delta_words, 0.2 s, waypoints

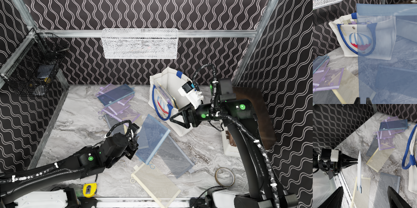R 82 539 383, -78 55 29, 54 38 75, 69. L -87 685 368, 44 50 74, 78 19 -59, 10. Camera 885, 0 78 63, 100 0 0

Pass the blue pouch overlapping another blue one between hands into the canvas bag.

R left 6 down 1 near 27 tipnear 1 ccw 2 tipleft 3 open 1 L right 4 up 19 tipaway 3 cw 1 tipright 3 close 10
